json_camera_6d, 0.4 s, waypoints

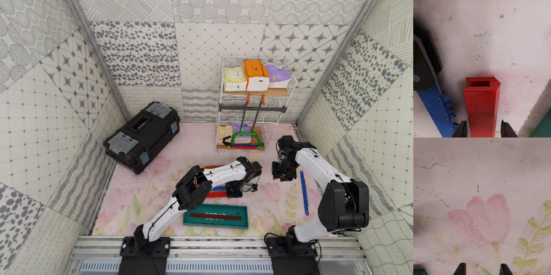R 343 197 855, -1 62 78, 98 18 -13, 31. L 112 280 893, -20 63 75, 4 77 -64, 32. Camera 894, 1 -63 -78
{"right": {"position": [0.343, 0.197, 0.855], "rotation": [0.222, -0.760, 0.611, 0.975, 0.179, -0.131], "gripper": 0.031}, "left": {"position": [0.112, 0.280, 0.893], "rotation": [0.980, 0.094, 0.176, 0.041, 0.768, -0.639], "gripper": 0.032}}

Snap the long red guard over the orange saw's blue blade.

{"right": {"position": [0.343, 0.196, 0.855], "rotation": [0.220, -0.759, 0.613, 0.975, 0.180, -0.128], "gripper": 0.032}, "left": {"position": [0.075, 0.241, 0.878], "rotation": [0.999, -0.022, 0.050, 0.048, 0.777, -0.628], "gripper": 0.071}}
